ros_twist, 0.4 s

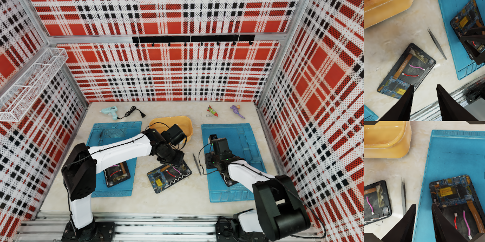R 311 -209 61, 57 18 -80, 20 -98 -8, 30. L 261 -43 110, 12 -27 -95, -36 -91 22, 43. Camera -135 -86 873, 65 2 -76, 1 -100 -2

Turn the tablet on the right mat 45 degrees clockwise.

right_twist: {linear: {x: -0.017, y: -0.252, z: 0.006}, angular: {x: 0.18, y: 0.78, z: 0.22}}
right_gripper: {position: 0.041}
left_twist: {linear: {x: 0.003, y: -0.281, z: -0.035}, angular: {x: -0.71, y: 0.20, z: 0.80}}
left_gripper: {position: 0.043}
